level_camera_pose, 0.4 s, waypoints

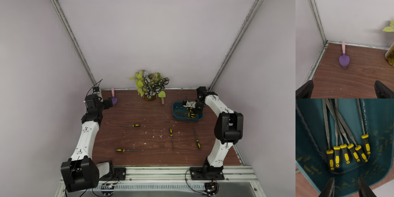R 363 799 544, 2 98 21, 38 -21 90, 38. L -318 622 525, -13 44 89, 99 0 15, 93. Camera 897, -1 76 65, 100 2 0
R591700386502598521538479590038 L421655381487544589599500515093

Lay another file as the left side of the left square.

R591701385501598518539483591038
